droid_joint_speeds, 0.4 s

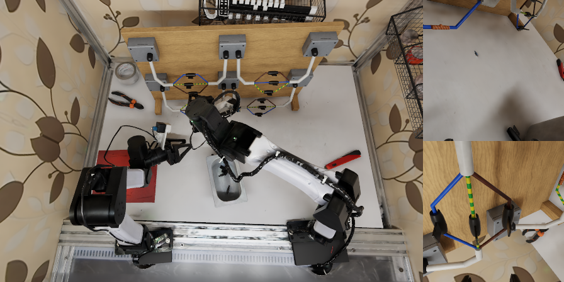R joints 52 111 102 -21 27 117, 403 95 272, 82 34 -47, -50 2 -86, 27. L joints -3 107 28 46 57 -15, 331 143 69, 40 -87 -28, -58 -48 66, 52. Camera 66 55 886, 32 -1 -95, -6 -100 -1

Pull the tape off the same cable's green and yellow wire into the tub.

[0.00, 0.00, 0.01, -0.01, 0.00, 0.00, 0.71, -0.07, -0.03, 0.43, -1.56, 0.13, 1.76, 0.45]
